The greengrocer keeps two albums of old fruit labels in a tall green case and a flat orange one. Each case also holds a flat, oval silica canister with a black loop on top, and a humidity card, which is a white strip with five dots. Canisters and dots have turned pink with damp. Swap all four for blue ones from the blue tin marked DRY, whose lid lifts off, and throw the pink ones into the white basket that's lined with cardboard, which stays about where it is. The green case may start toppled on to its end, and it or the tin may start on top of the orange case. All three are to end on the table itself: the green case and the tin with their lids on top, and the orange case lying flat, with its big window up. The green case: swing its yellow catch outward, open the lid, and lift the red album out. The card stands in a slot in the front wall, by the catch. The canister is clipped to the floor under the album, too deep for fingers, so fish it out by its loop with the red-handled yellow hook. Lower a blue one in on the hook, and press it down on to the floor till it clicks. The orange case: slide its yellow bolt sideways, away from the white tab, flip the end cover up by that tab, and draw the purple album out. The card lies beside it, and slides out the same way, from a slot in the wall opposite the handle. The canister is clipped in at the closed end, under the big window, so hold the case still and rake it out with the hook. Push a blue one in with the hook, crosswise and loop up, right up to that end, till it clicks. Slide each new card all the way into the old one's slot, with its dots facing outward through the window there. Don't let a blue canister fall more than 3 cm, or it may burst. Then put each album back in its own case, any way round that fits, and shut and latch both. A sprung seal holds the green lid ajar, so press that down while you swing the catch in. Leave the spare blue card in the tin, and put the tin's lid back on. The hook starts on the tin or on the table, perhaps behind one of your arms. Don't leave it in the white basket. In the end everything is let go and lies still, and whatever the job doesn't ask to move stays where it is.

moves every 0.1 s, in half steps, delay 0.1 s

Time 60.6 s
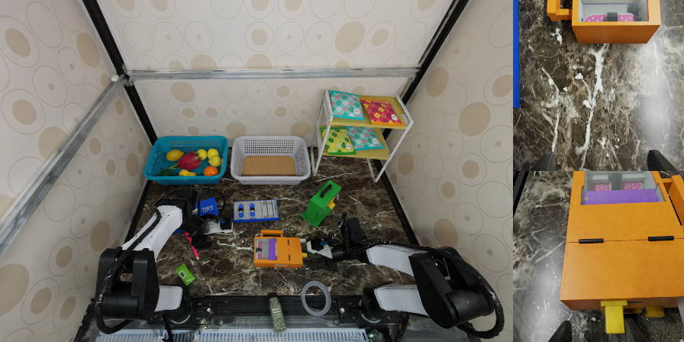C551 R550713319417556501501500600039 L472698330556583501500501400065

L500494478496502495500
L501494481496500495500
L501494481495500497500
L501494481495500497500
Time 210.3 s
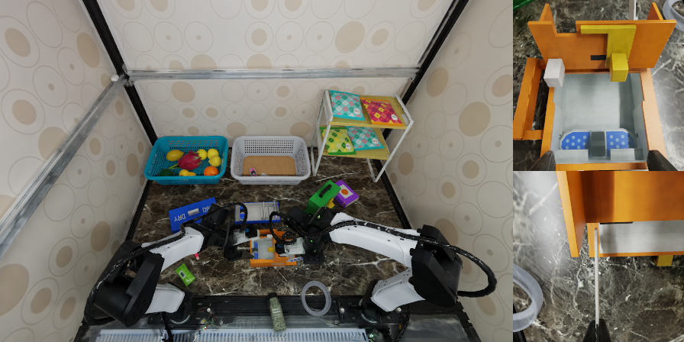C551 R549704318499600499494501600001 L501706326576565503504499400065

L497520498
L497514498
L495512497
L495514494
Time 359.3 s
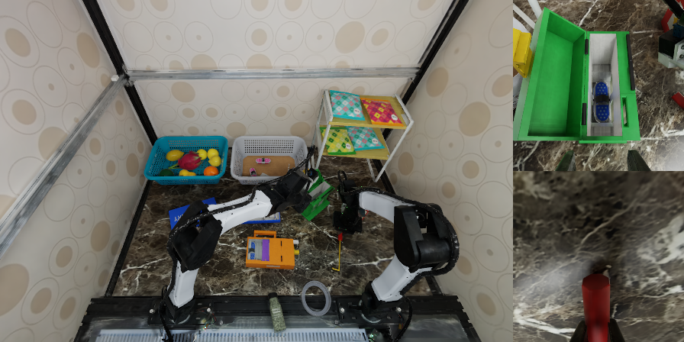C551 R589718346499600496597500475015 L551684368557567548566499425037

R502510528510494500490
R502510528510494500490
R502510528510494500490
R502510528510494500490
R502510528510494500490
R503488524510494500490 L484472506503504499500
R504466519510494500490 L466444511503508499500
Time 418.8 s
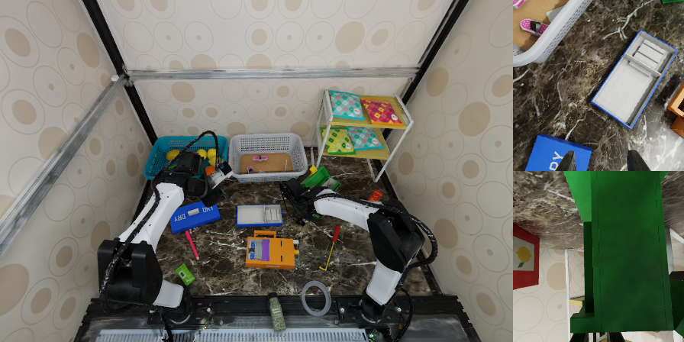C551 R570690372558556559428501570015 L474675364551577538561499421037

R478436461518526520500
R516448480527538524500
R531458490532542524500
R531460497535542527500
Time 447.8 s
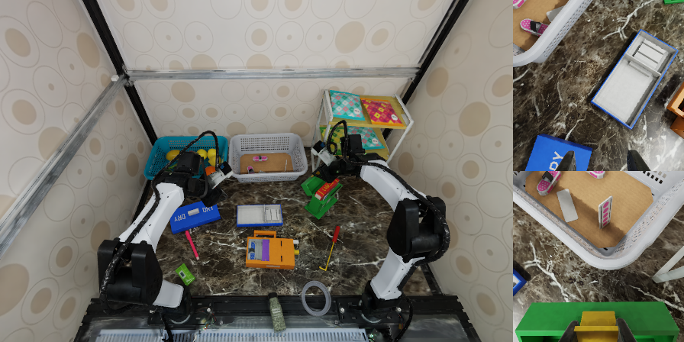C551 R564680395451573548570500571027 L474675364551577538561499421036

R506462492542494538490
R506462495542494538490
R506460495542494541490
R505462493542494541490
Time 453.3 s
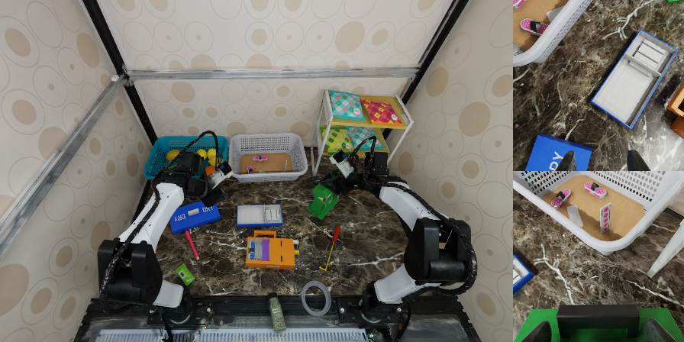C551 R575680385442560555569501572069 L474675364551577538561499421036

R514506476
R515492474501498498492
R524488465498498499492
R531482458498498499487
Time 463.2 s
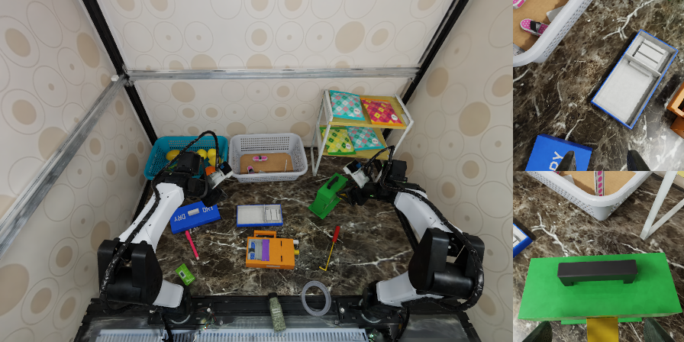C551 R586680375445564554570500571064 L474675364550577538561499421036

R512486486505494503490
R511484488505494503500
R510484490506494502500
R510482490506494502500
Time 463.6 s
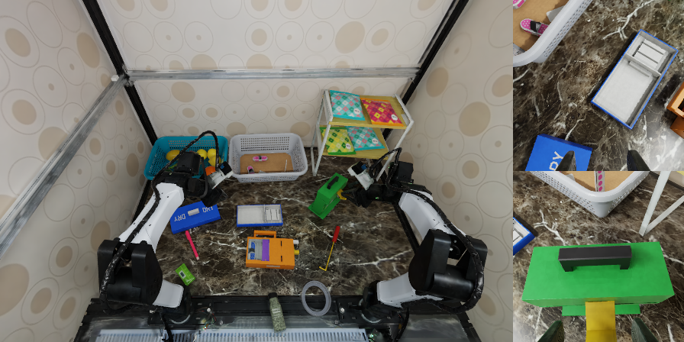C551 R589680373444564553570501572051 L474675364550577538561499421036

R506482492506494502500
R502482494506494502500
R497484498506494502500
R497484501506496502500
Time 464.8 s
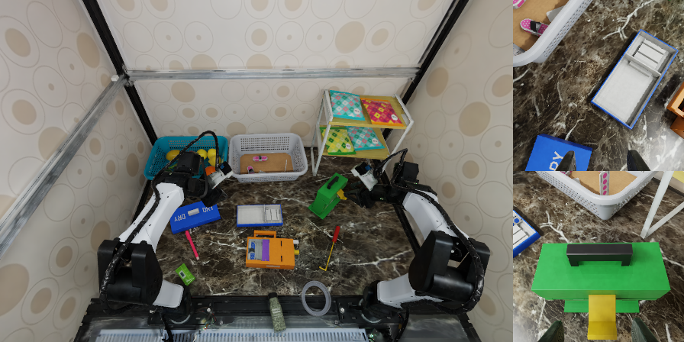C551 R590678372442562553567500574051 L474675364550577538561499421036

hold
hold
R498512503500502500483
R498522506500502500483
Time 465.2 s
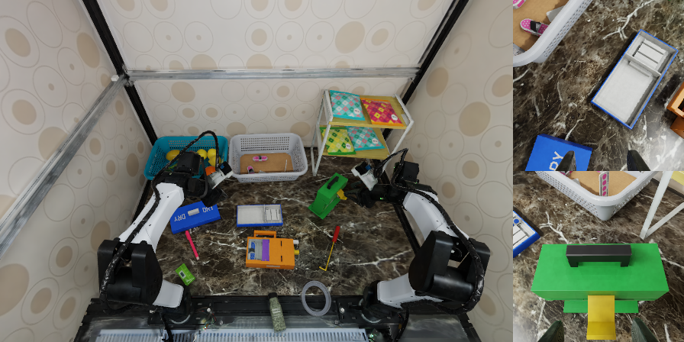C551 R590677372442562553567500574047 L474675364550577538561499421036

R496532509500502500475
R494544508500504500483
R495554507497504501482
R498560506494504501490
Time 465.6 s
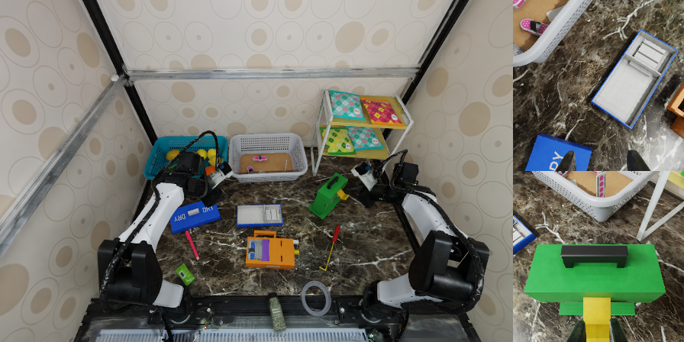C551 R590679373442561555568498574016 L474675364550577538561499421036

R501562506
R503568502496504499500
R503572499494504501500
R501570503496504499500
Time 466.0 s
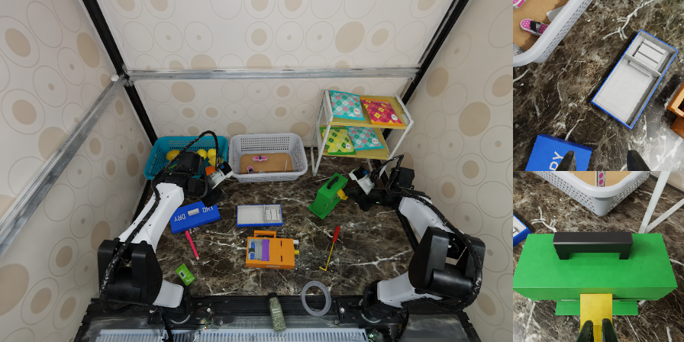C551 R590685373442560555568498573008 L474675364550577538561499421036

R498562506
R497556505
R497554505494504501500
R495554504493504500500
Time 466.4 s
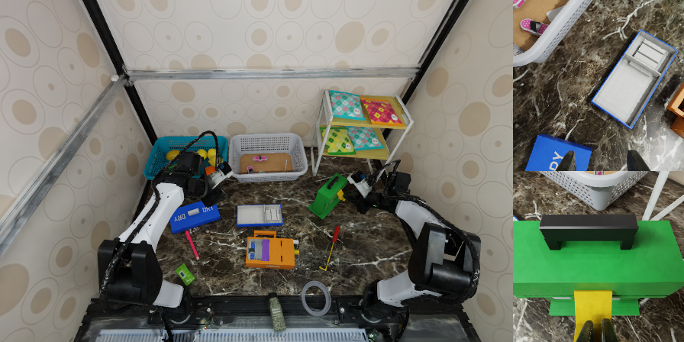C551 R590689373443560556568497573008 L474675364550577538561499421036

R489554505492504502500
R487552505490504500500
R485550507490504500500
R485548507488504499500
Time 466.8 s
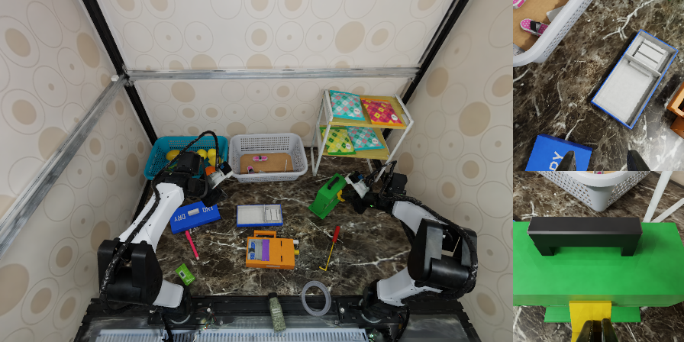C551 R589692375442559556568497573008 L474675364550577538561499421036

R489546505490504498500
R492542502491504499500
R496536499492504497500
R496534499494504498500
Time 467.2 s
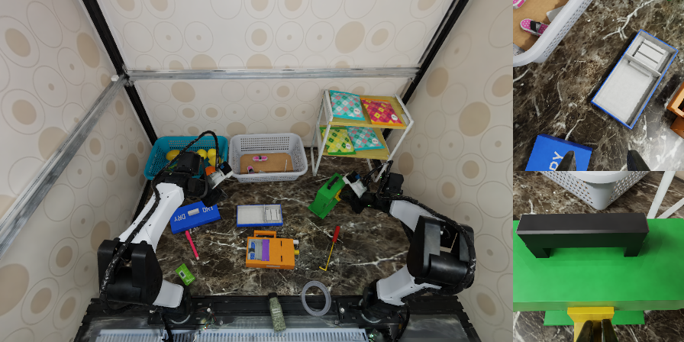C551 R588693376442559556568498573008 L474675364550577538561499421036

R508520488494504498500
R519506476494504498500
R531490466494502498500
R535474456494502498500
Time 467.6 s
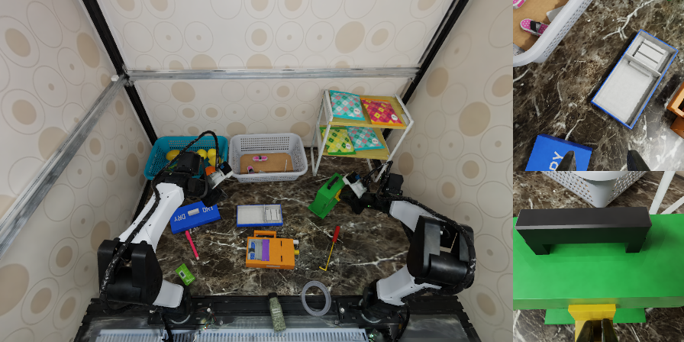C551 R589694375442560555569499573008 L474675364550577538561499421036

R535462453
R528452456
R514464469
R503480478498494503500
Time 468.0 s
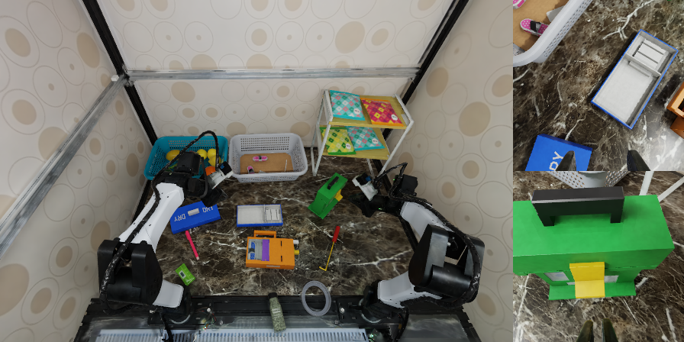C551 R596689370445562556571498571008 L474675364550577538561499421036

R493494483496494502500
R494496488
R497494493
R498492496
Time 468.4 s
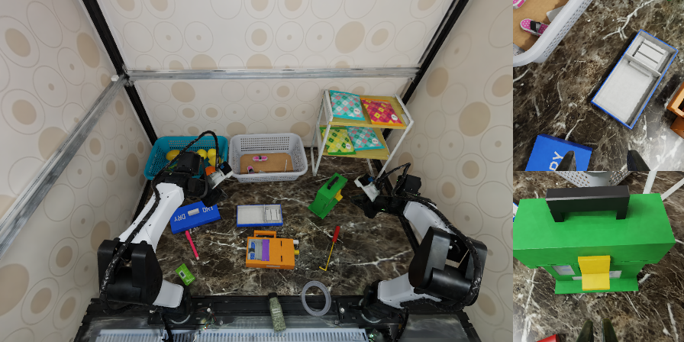C551 R596688368444562554569500572008 L474675364550577538561499421036

R498492499
R498492499
R500496500
hold
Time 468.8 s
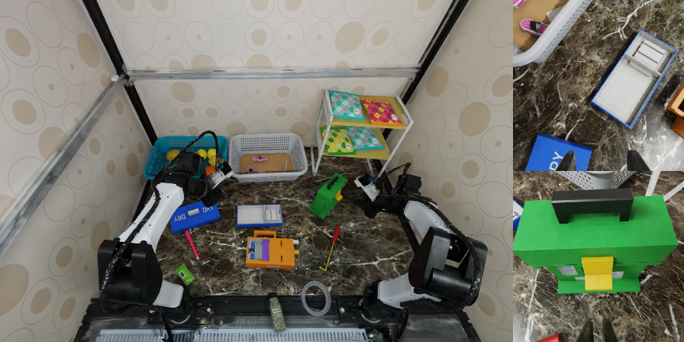C551 R595688367443562554569500573008 L474675364550577538561499421036

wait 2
R494502508
R487506515
R479510524
R477516530
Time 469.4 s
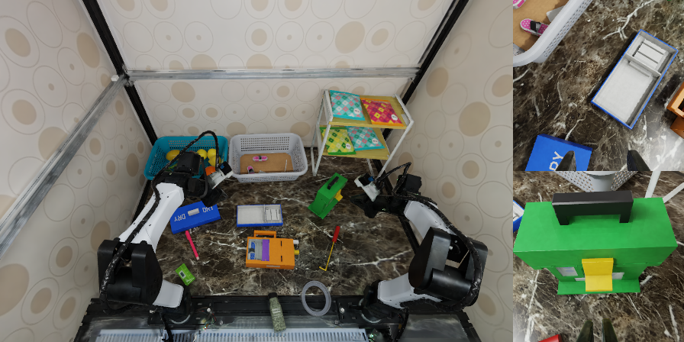C551 R595687368443562554568500573008 L474675364550577538561499421036

R477522533500502500500
R482530534
R484536533497504498500
R484536533495506497500
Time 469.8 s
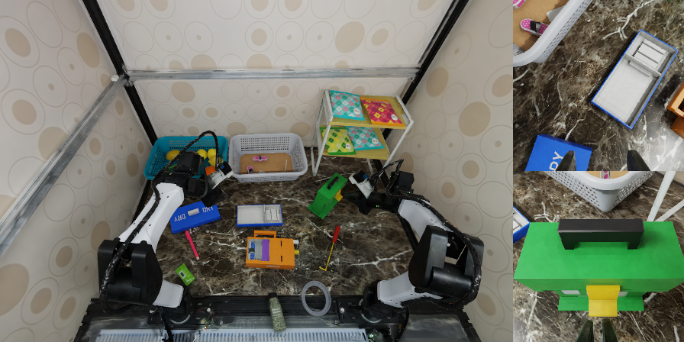C551 R590687371440559554566499575008 L474675364550577538561499421036

R499536519495506497500
R513534506495506497500
R517538504495506497500
R510548502495506497500
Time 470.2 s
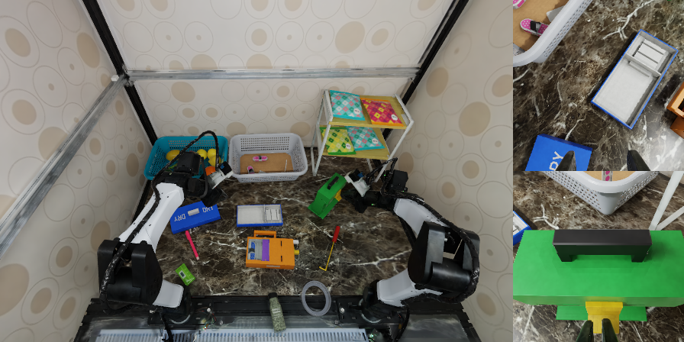C551 R588688373440559554566499575008 L474675364550577538561499421036

R505554503495504497500
R502558501494504498500
R498554506494504498500
R493550510495504497500
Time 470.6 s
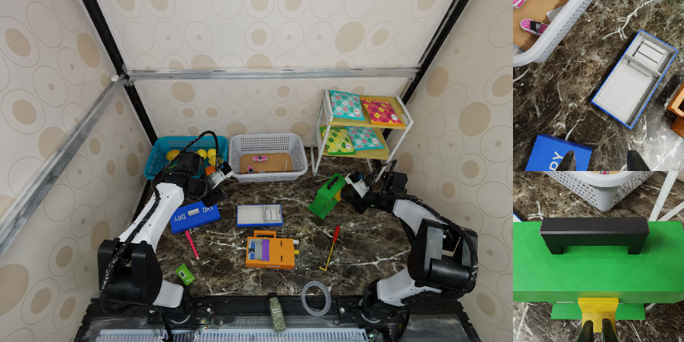C551 R589691374440559554567498575008 L474675364550577538561499421036

R488546514494504498500
R485544514492504497500
R492542509492506497500
R498538506492506497500
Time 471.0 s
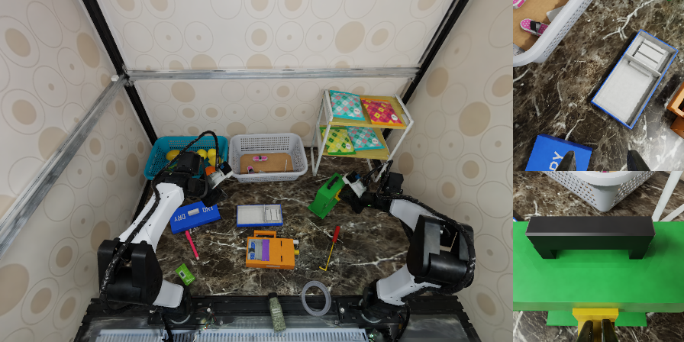C551 R587693376440559554566498575008 L474675364550577538561499421036

R498534503495506497500
R498534503495504497500
R508518491495504497500
R522504479495504497500
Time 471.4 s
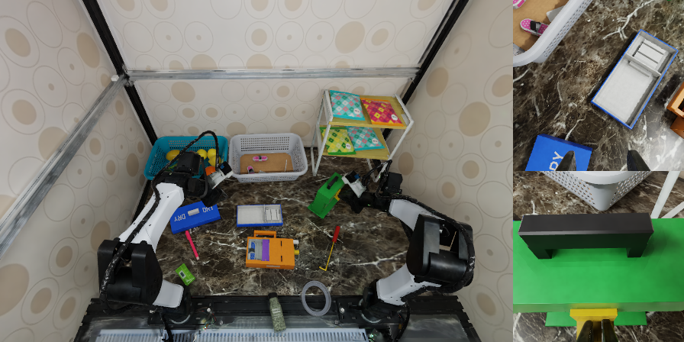C551 R587694376441559555567498574008 L474675364550577538561499421036

R532490468494504498500
R537474457494502498500
R536462455
R531454456
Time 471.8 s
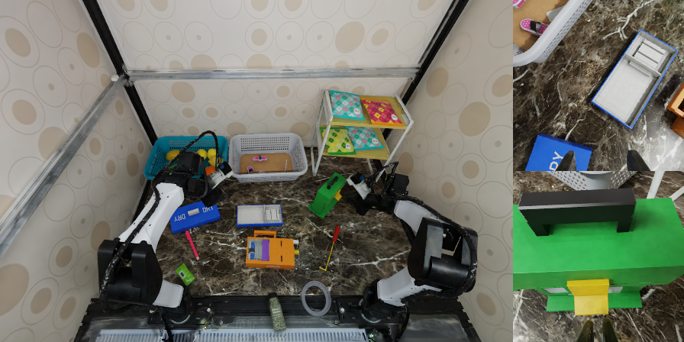C551 R592692373443561555569499572008 L474675364550577538561499421036

R516466467
R503482475497494501500
R493494483496494502500
R492496490
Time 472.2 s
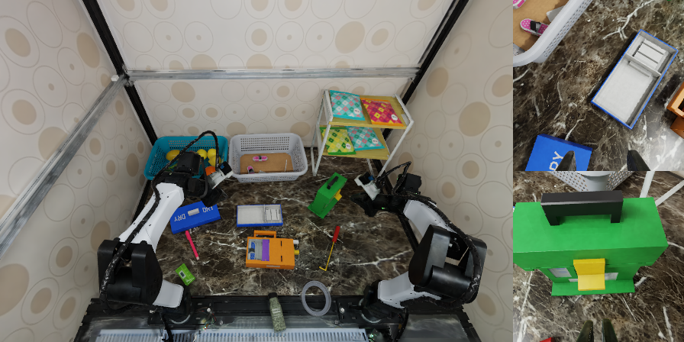C551 R596688369444562555569499572008 L474675364550577538561499421036

R495492494
R495492497
R497492498
R498494499
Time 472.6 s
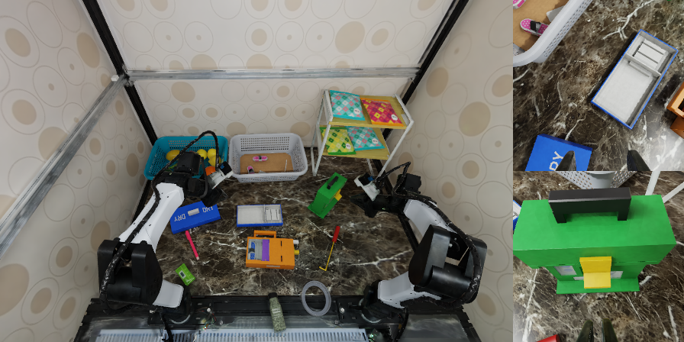C551 R595688368443562553568500573008 L474675364550577538561499421036

R498496499
hold
hold
hold
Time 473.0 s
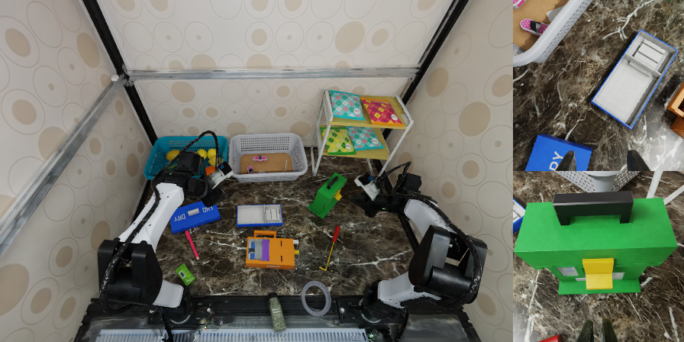C551 R595687368442562553568500574008 L474675364550577538561499421036

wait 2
L472512498499506504500
L445522499497510508500
L423534495494514513500
L442530492493516510500
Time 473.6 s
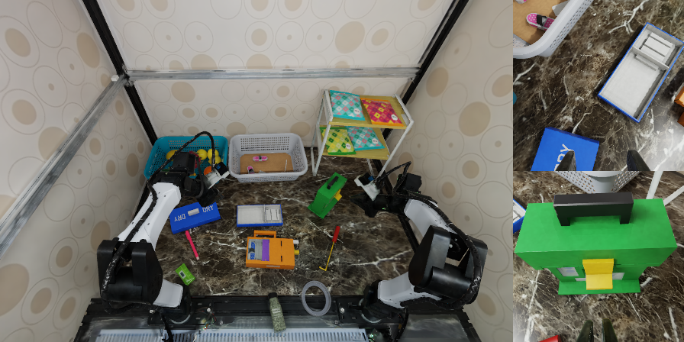C551 R595687368442562553568500574008 L469677365548579538561501421036

L449528489493520510500
L446526490493524510500
L431532491492524512500
L448528491492520509500
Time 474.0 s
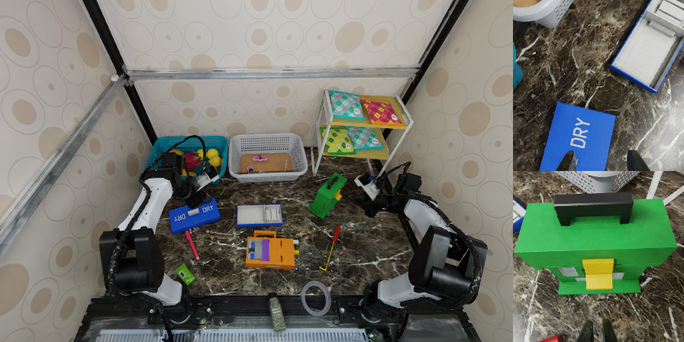C551 R595687368442562553568500574008 L457682365545583533556502417036

L450528485492522509500
L444526486492524509500
L430530488490522510500
L441528486492518509500
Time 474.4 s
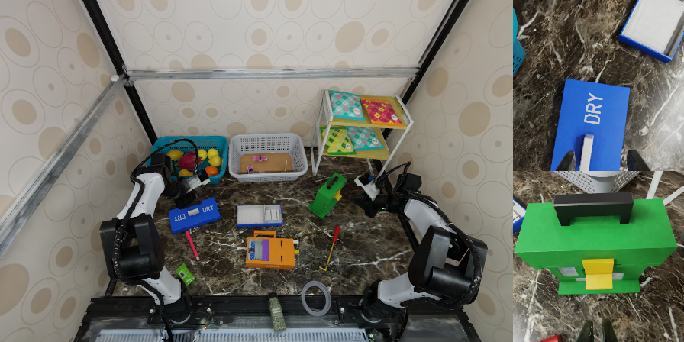C551 R595687368442562553568500574008 L447686365543586527550502413036

L456530482490518508500
L466526482490518508500
L466526486490514508500
L470526487490512508500
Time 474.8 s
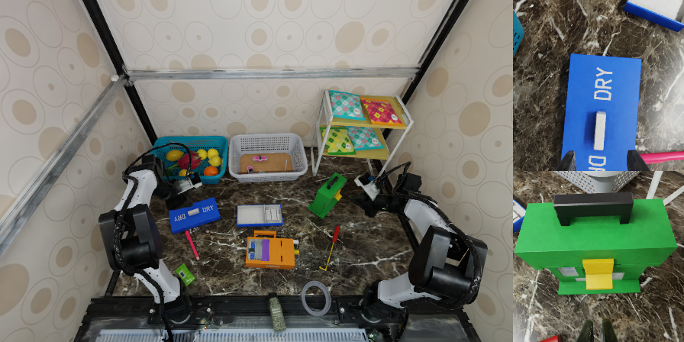C551 R595687368442562553568500574008 L439690365541588523544502410036

L476522486491510506500
L480518486492510504500
L482516487491508503500
L482516487491506503500
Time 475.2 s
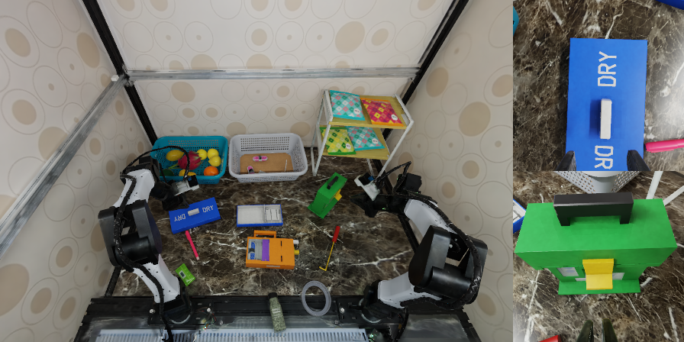C551 R595687368442562553568500574008 L436693365540589521541503409036

L483516486491506503500
L486516485491506503500
L490512486490504500500
L495510487490504500500
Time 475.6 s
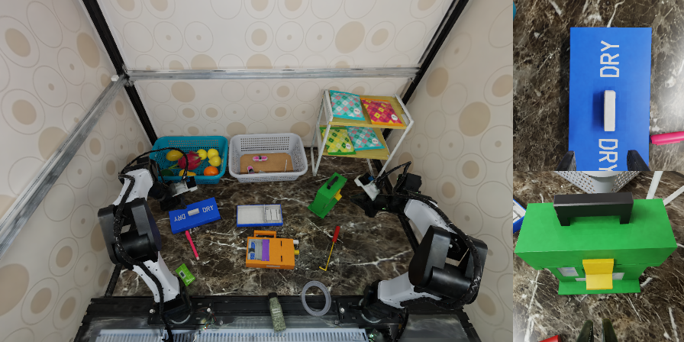C551 R595687368442562553568500574008 L433694365538590520539503408036

L497506486491502499500
L497506486491502499500
L497506486491502499500
L497506486491502499500
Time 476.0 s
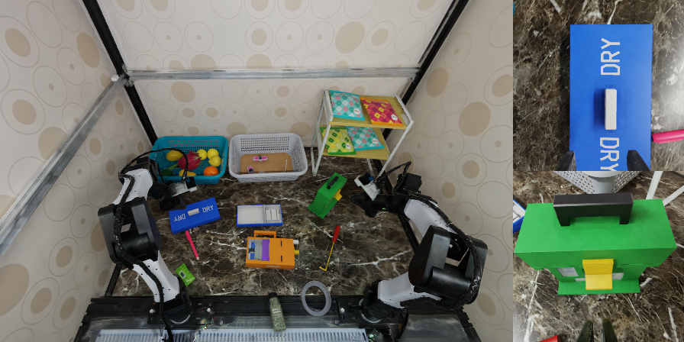C551 R595687368442562553568500574008 L433695365538591519538503408036

L499506487493500500500
L501504491493500500500
L502502494
hold
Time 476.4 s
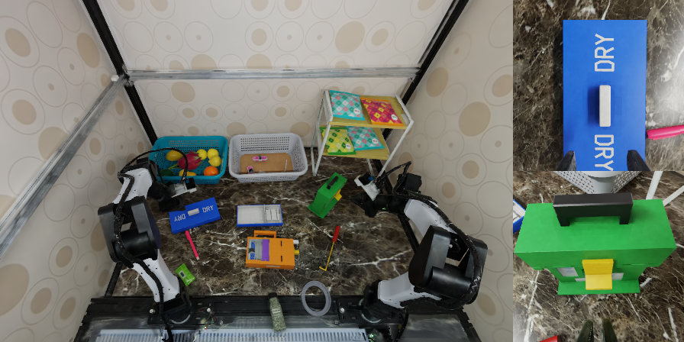C551 R595687368442562553568500574008 L432695363538591516538500407036

hold
hold
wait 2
L514524505503500499500
L523546509
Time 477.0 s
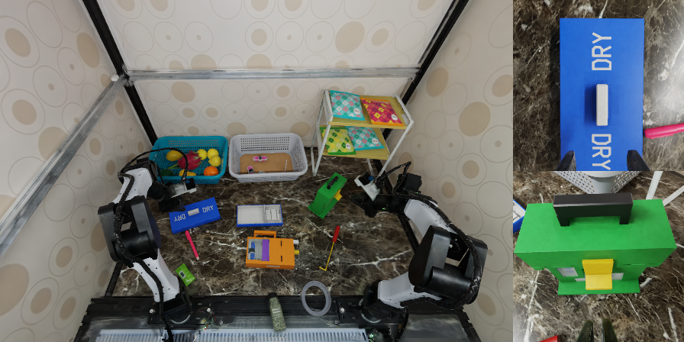C551 R595687368442562553568500574008 L432696363538591515538499407036

L524554507
L526554508
L521546512
L516536511504500498500
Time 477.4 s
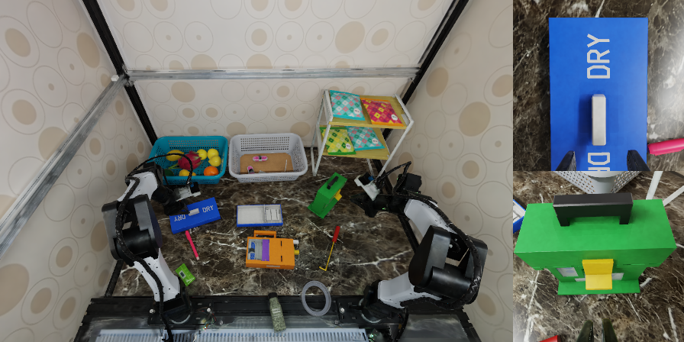C551 R595687368442562553568500574008 L435702363538591515537499407036

L513532509
L513530509
L515530506
L518528503
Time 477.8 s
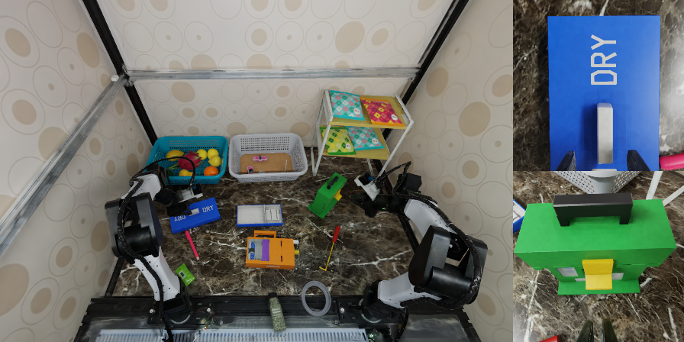C551 R595687368442562553568500574008 L436706365538591515537500407036

L516524501
L516524501
L516524501
L516524501
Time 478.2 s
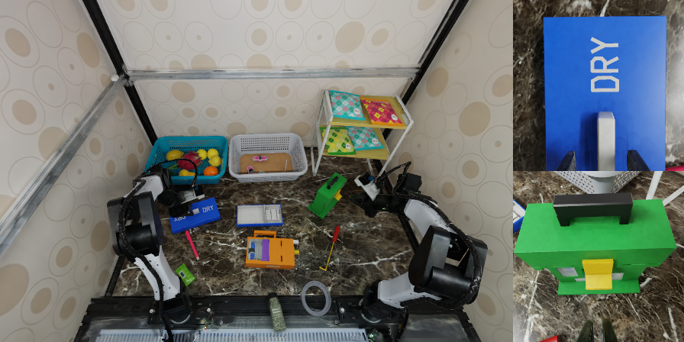C551 R595687368442562553568500574008 L437709365538591516537501407036

L513520499
L510514500
L509510497
L509510497
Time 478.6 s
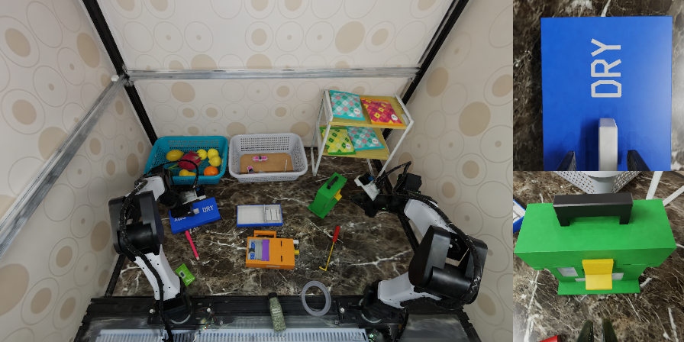C551 R595687368442562553568500574008 L438710366538591516537501407036

L509510497
L509510497
L509508497499498497463
L508504498501500498463
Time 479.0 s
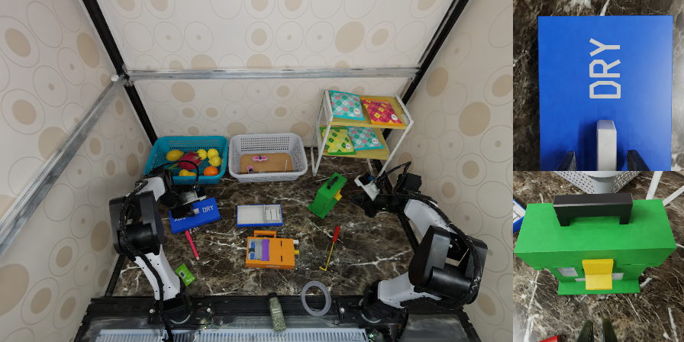C551 R595687368442562553568500574008 L438711365538591516537500407025

L504502501501500498486
L504500501501500498489
L504500501501500498488
L504500501501500498488
L504500501
L504500501
L504500501
L504500501
L504500501
L504500501
L504500501
L504500501
L504474501
L506448499
L530418492501506498490
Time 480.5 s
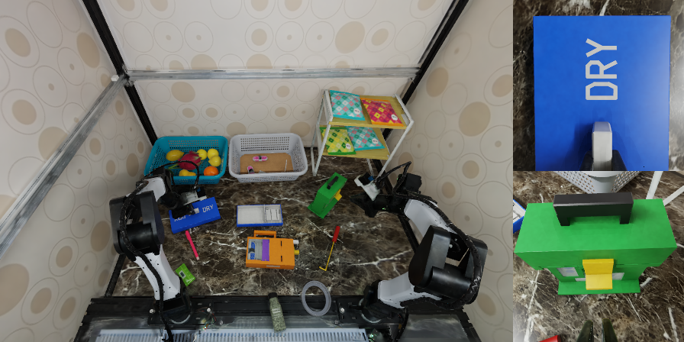C551 R595687368442562553568500574008 L439711365538591515538500407012

L555392484503512499490
L573390482507516500490
L578402479507514500490
L573424475504510501490
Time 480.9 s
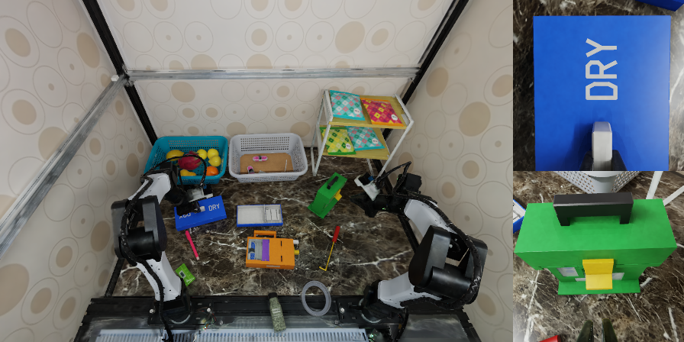C551 R595687368442562553568500574008 L448702363540591512530499405012

L571440474503506499490
L573448472503506499490
L571452471504506501490
L572460470503506502490
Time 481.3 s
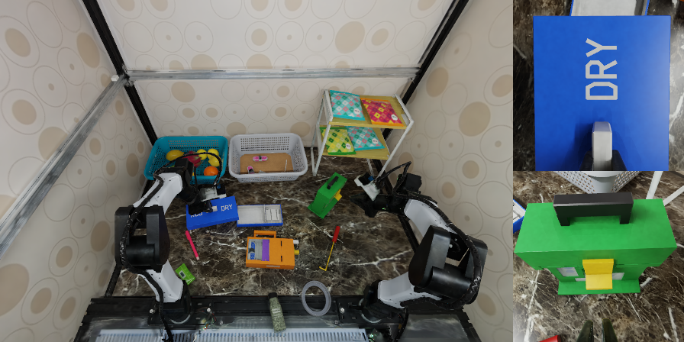C551 R595687368442562553568500574008 L462696359541591509523499403012

L574468471503506502490
L571472474503506502490
L571478478506504502490
L567482483509504501490
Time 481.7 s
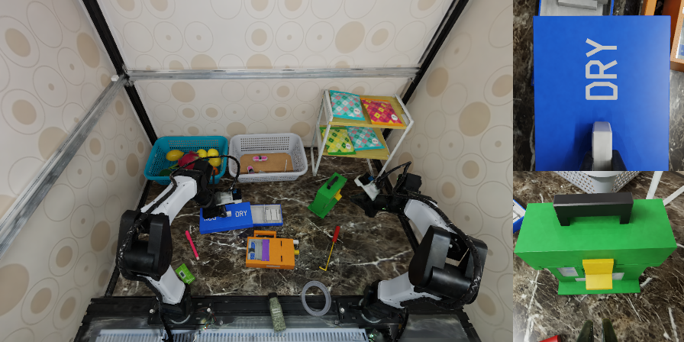C551 R595687368442562553568500574008 L476695353542591503516496401012

L563484490512504501490
L542480500513502502490
L533480508514500500490
L528480509514500500490
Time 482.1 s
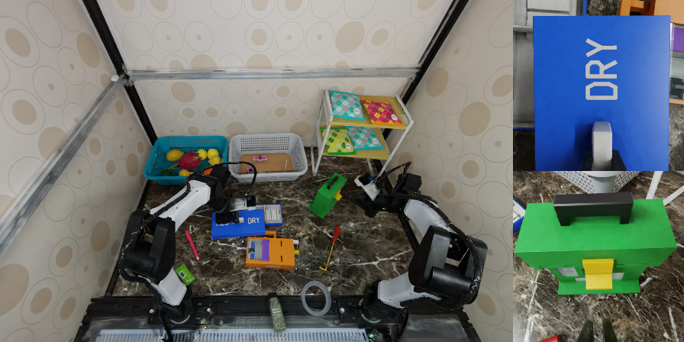C551 R595687368442562553568500574008 L487696348542591499510495401012

L529482508513500502490
L527484507512502501490
L520484509512500501490
L514486512512500501490
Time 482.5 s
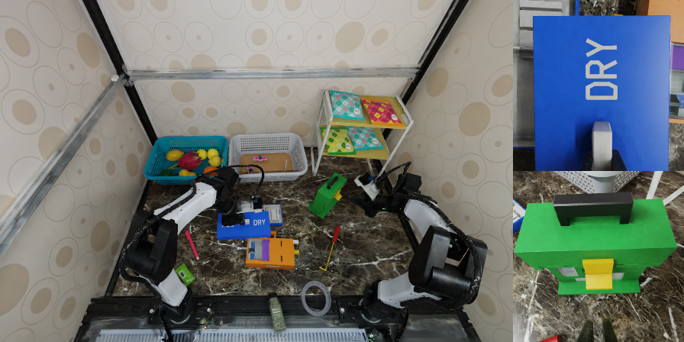C551 R595687368442562553568500574008 L492697347542591500508496400012

L513488514512500501490
L514488512510500500490
L514488512510500500490
L513490514510500500490
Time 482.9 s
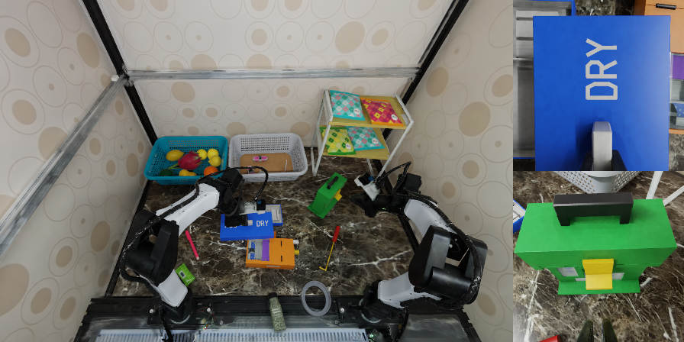C551 R595687368442562553568500574008 L495697346542591500507496400012

L507490515509500501490
L501490516509498501490
L497488518509498501490
L497488518509498501490
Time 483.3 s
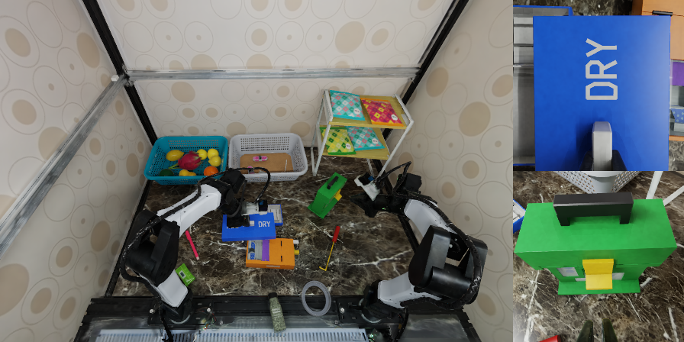C551 R595687368442562553568500574008 L497697346542591500507497400012

L497488518509500501490
L499488516509500501490
L499488516509500501490
L500488514507500500490
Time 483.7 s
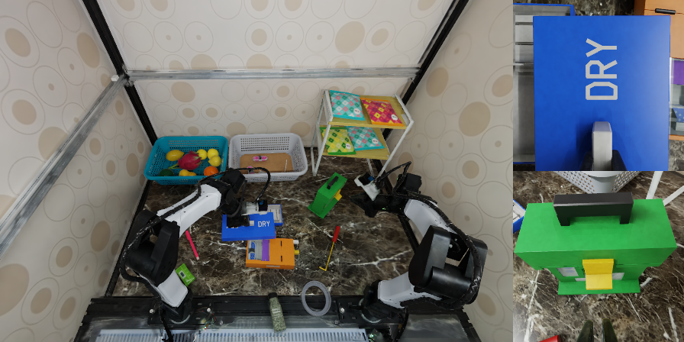C551 R595687368442562553568500574008 L496697346541591501507497400012

L501488513506500499490
L502488511506500499490
L503488509
L502492504
